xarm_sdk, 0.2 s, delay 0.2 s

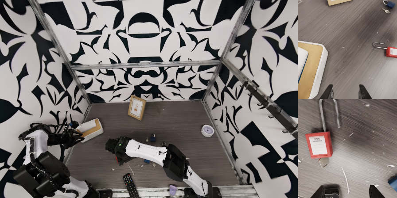R 191 130 86, 13 7 -99, 42 -91 -1, 58. L 283 407 201, 44 -55 -71, -77 -64 1, 35. Camera -62 -17 877, 70 0 -72, -2 -100 -2
right.set_servo_cartesian([190.7, 129.5, 85.7, -179.4, -8.6, 25.0])
right.set_gripper_position(519)
left.set_servo_cartesian([282.8, 407.4, 201.4, 178.9, -44.7, -49.8])
left.set_gripper_position(315)

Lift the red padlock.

right.set_servo_cartesian([194.3, 164.4, 70.0, -180.5, -10.4, 28.7])
right.set_gripper_position(523)
left.set_gripper_position(319)
